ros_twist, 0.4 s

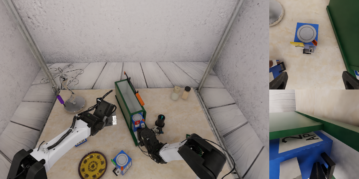R 359 -55 56, 83 31 -46, -44 -14 -89, 0. L 373 148 165, 62 6 -78, 13 -99 3, 94. Camera -75 5 863, 69 -4 -72, -4 -100 2

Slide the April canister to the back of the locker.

right_twist: {linear: {x: 0.077, y: 0.026, z: -0.003}, angular: {x: -0.02, y: 0.01, z: 0.00}}
right_gripper: {position: 0.000}
left_twist: {linear: {x: 0.028, y: 0.094, z: -0.049}, angular: {x: 0.01, y: 0.14, z: 0.17}}
left_gripper: {position: 0.094}
